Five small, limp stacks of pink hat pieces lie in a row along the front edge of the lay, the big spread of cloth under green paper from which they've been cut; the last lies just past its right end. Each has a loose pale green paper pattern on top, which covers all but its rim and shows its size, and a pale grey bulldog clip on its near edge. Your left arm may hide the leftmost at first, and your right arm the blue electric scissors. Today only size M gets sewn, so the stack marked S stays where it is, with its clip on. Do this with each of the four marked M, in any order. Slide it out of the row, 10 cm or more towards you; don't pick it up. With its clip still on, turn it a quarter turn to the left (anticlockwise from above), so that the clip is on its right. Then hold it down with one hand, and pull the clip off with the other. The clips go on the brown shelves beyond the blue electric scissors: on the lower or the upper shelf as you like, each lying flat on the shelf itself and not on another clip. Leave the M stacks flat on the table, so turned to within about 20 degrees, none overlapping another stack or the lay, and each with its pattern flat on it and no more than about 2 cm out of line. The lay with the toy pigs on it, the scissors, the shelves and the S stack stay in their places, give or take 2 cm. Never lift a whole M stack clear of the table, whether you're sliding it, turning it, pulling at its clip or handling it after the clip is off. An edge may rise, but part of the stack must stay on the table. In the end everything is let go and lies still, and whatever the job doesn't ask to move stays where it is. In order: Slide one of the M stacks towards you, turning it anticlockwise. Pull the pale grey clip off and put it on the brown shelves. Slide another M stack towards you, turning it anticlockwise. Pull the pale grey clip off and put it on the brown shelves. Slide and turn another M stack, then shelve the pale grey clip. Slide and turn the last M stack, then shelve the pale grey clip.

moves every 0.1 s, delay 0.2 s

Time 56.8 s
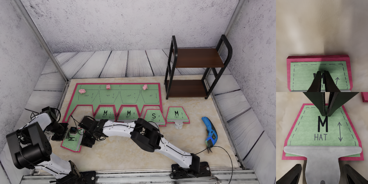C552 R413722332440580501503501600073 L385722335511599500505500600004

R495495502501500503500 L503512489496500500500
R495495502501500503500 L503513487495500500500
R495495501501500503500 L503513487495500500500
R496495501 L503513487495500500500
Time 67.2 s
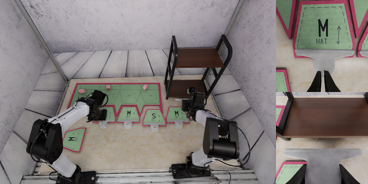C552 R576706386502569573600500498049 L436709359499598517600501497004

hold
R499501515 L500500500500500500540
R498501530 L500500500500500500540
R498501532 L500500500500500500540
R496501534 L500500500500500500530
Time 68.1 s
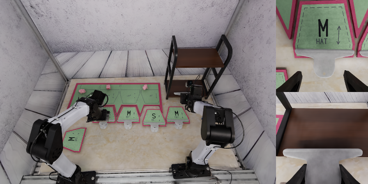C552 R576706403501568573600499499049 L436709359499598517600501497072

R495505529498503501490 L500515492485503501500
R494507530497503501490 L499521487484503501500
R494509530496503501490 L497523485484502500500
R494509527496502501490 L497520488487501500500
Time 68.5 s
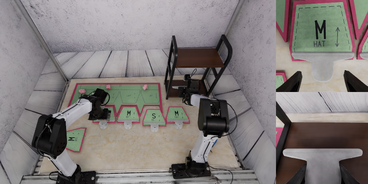C552 R575705414502566575600499499049 L437713359498600509600502494072

R493511526496502501490 L498519491491500499500
R493511523495502501490 L499517492494500499500
R493511524495502501490 L499517493495500499500
R493511515495502501490 L498517493495499499500
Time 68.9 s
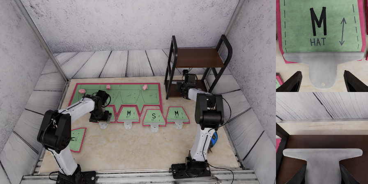C552 R574705426502565576600499498049 L437717358498600501600502492072

R493513509494502501490 L498515492495499499500
R494514507493502501490 L497511491496499499500
R494514509493502501490 L497510491496499499500
R494514507493502501490 L497509491496499499500
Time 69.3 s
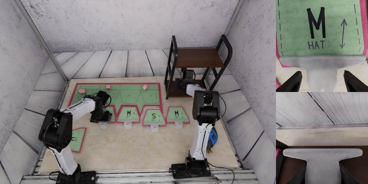C552 R573705433502566575600499498049 L438719358498600501600502492072

R493515503492502501490 L498507493496499500500
R493515501493502501490 L499504495
R494517500491502501490 L499503497
R494518499490502501490 L499501497
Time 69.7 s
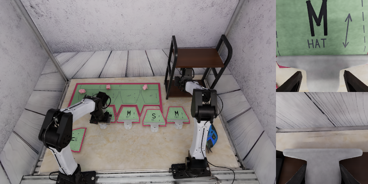C552 R573706437502568574600499497049 L437721357499600498600501493072

R495520499488502501490 L499500498
R494518495490501501490 L499500498
R494517493491501501490 L499500498
R493516491492501501490
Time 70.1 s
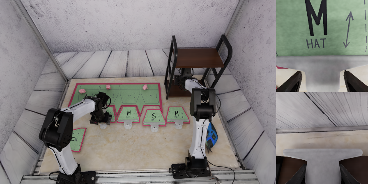C552 R573707439503571570600499497049 L437722357499600498600501493072

R494513493494501501490
R494512494495501501490
R494511494496501501490
R494510495496501500490
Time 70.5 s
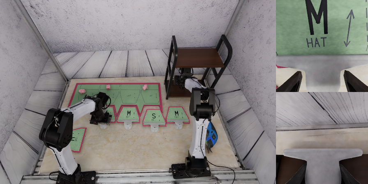C552 R573708438502573568600500497049 L437722356499600497600501493072

R496508496497501500490
R498506497
R501505498
R501505498
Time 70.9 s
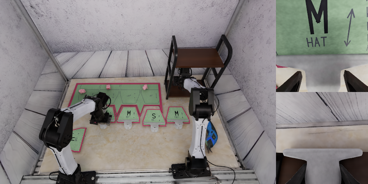C552 R571710438503575567600500496049 L437722356499600497600501493072

R500505498
R500505498
R501504498
R500504498
R500504498
R500504498
R500504498
R500504498
R500504498
R500504498
R500504498
R500504498
R500503498
R500503498
R500502498
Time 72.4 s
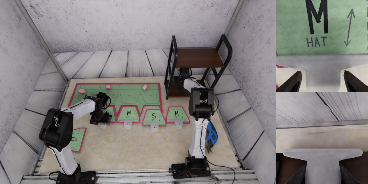C552 R571710437503575566600500496049 L437722356499600497600501493072

R500502498
R500502498
R500502498499500500515 L500500500500500500463
R500502498499500500515 L500500500500500500463
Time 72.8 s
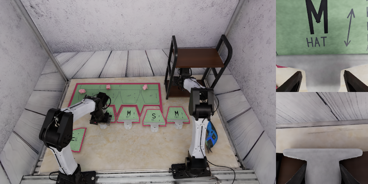C552 R571710437503575566600500496049 L437722356499600497600501493072

R500501499500500500512 L500500500500500500480
R500492503503500500500 L500500500500500500486
R500493503 L500500500500500500486
R501493503 L500500500500500500486
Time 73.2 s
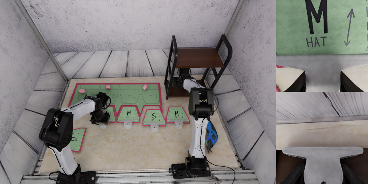C552 R571712436503577564600499496063 L437722356499600497600501493050

R500486498 L500494500499500500490
R500480492 L500489500497500500490
R499479477 L500489500
R499479463 L501490502
R499479468 L501493503
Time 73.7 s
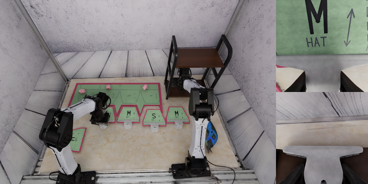C552 R571712434503577564600499496063 L437721355498600494600502493050

R500477471504500500500 L501494495
R501476472506500500500 L501495488
R502476475506500500500 L501496485
R502474473506500500500 L501495477
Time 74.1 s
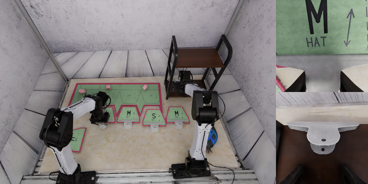C552 R570712420503579561600499496063 L436720354497600493600502493050

R503473474507500500500 L501494473503500498490
R505471468508500500500 L502494469504500498490
R506469467508500500500 L503494468504500498490
R506468468509499500500 L504495470505500498490
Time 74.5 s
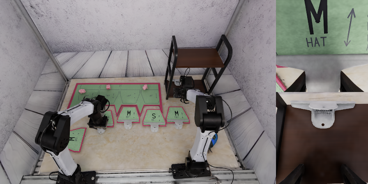C552 R570712407503580560600499496063 L435720345497600491600502493050

R505468469509499499500 L504496470505500498490
R503470482509498499500 L504496480504499498490
R496472483509494499500 L505497484504495498490
R489476480508491499500 L507497485504491498490
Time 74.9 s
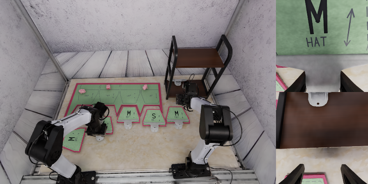C552 R572709393503580560600500495063 L435720334497600491600502492050

R483479470507488499500 L508499478503489498490
R487477482507490499500 L508497484503491498490
R480478487507487499500 L510497491503487498490
R472482487506484499500 L511498495503484498490
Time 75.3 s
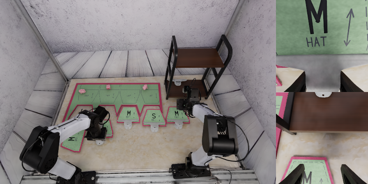C552 R569707383499579562600500502063 L436719328497600492600503499050

R465487482504481500500 L512499494503483498490
R461486481504479500500 L512499493503481498490
R460485481505479500500 L513498494503479497490
R462486482504480500500 L512498495503480497490
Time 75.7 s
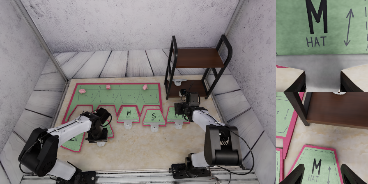C552 R562706377490578562599500516063 L439720327497600492599504513050

R461487480504479500500 L512498496503480497490
R461487480504479500500 L512498496503479498490
R463489479504480500500 L512498497502480498490
R462489478503479501500 L511498497502480498490
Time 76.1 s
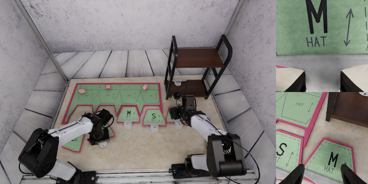C552 R551705369479578559594500534063 L442719326499600493595504531050

R462489478503479501500 L511498499502479498490
R463489479503480501500 L512498499503480498490
R462489477503480501500 L512498500503480497490
R461490477503479501500 L512498502503479497490
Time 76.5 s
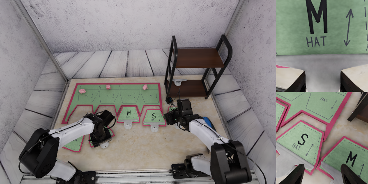C552 R540705361468578553586500552063 L444719325499600493587504548050

R464490478503481501500 L511498502502480498490
R463490477503480501500 L511498502502480498490
R463490476503480502500 L512498503502480498490
R464490478503481502500 L512498504502481498490
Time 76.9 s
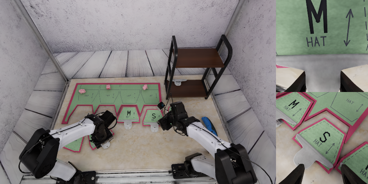C552 R530705353459579546574500567063 L445719324501600494577504564050

R464490477503481502500 L512497505502481498490
R462490476503480502500 L511497505502480498490
R464489477503481503500 L511497505502481498490
R464489477503481503500 L510498505502480498490
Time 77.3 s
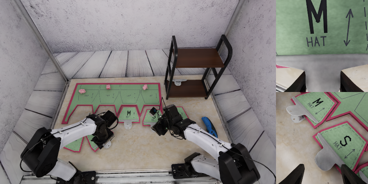C552 R519705345451580536560500580063 L447719325501600494564504577050

R462489478503481503500 L510498506502480498490
R463489479503482503500 L509498506502481498490
R461487480503481504500 L508499506502481498490
R460483483504482505500 L508500506502481498490
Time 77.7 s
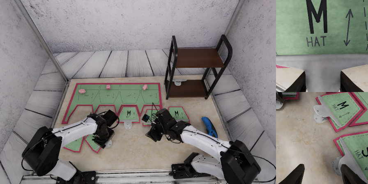C552 R510707335447581525544501590063 L448719326502600495548503588050

R459479486505482506500 L507501506502482498490
R467477494505487507500 L507500506502486498490
R470477497505489507500 L506500506502488498490
R472479497505490507500 L506500505502490498490
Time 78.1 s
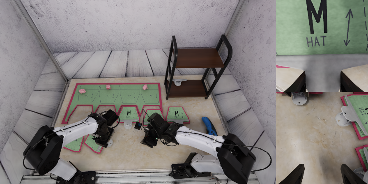C552 R502708328445582515529502596063 L449720327503600496533503594050

R471479495505489507500 L505500505502490498490
R474479496505490507500 L505499505502491498490
R476479499505491507500 L504500505502492498490
R477478500504492507500 L504500505501494498490
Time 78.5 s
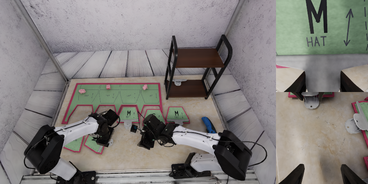C552 R497708325444582510521502598063 L449720328503600497525502597050

R478479500504492507500 L503500504501494499490
R478479499504492507500 L503500504501494499490
R479480498504492507500 L503499504501494498490
R480480499504493507500 L503499505502495498490
